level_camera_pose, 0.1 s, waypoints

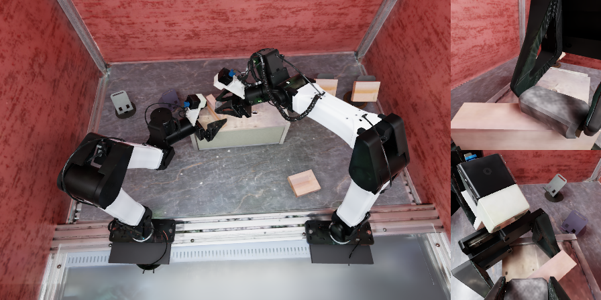R -23 613 466, -88 48 6, 5 -3 100, 35. L -40 665 478, 83 6 56, 56 1 -83, 86. Camera 845, -1 89 46, 100 1 0
R494653367412548506505497600035 L490666370583506556556501417086

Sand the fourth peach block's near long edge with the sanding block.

R498655361413550505505500600031 L490666370583506556556501417045
